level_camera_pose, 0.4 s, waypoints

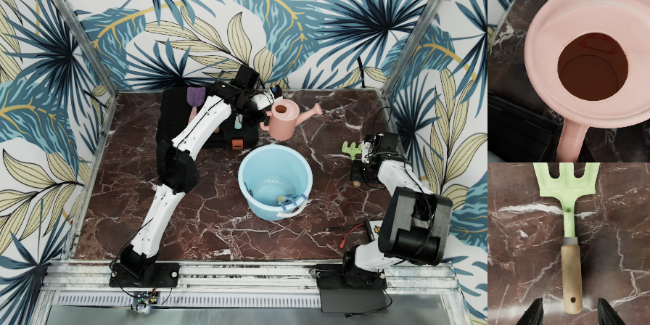R 372 876 456, 5 92 40, 99 0 -11, 48. L 49 798 636, 49 82 29, 39 9 -92, 16. Camera 940, -2 87 50, 100 2 0
R593719364505592540599500489048 L512699409549582529539509408016

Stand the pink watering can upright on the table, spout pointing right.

R593719364505592540599500489047 L512698409549582529539509409000
